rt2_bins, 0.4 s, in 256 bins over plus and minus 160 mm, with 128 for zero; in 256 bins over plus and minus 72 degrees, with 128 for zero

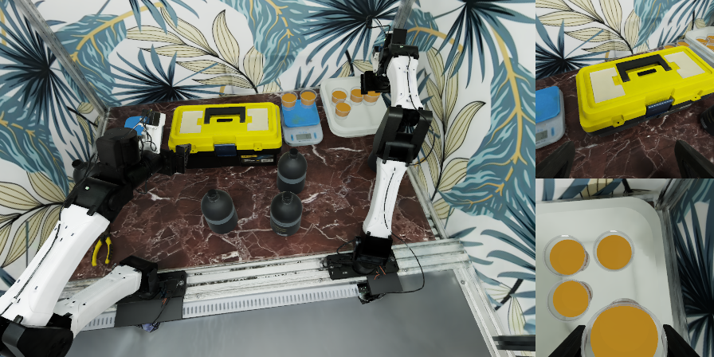R 545 -456 159, 45 -8 -89, -10 -99 4, 63. L 289 184 279, 82 -33 -47, -38 -93 0, 86. Camera -181 -28 852, 51 -4 -86, -10 -99 -2

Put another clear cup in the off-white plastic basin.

0 128 127 128 128 128 128 89 128 128 128 128 128 128 11
